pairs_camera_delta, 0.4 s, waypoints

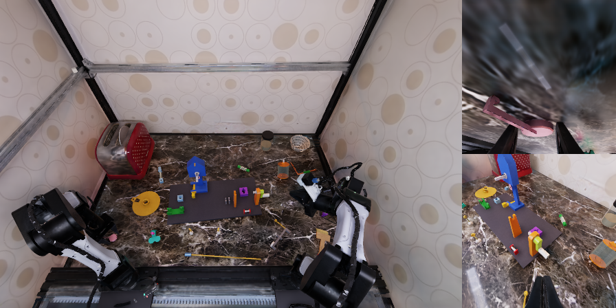R 231 147 760, -69 -14 71, 63 -61 49, 0. L -489 341 847, 27 72 64, 49 -67 56, 40. Camera 885, 0 -64 -77

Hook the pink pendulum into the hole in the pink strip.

R: position x=+0 y=+0 z=+0 rotation rx=-0.5 ry=-0.2 rz=+0.1 | L: position x=-2 y=-1 z=+1 rotation rx=+0.2 ry=-0.5 rz=+0.0 grip=-23
